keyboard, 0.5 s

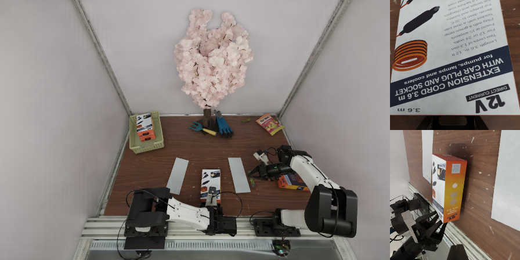R 259 746 324, -80 59 5, 60 80 3, 2. L 60 844 219, 8 76 65, 99 1 -14, 38. Camera 887, -2 77 64, 100 2 0

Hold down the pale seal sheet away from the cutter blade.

L> d1 f1 z22
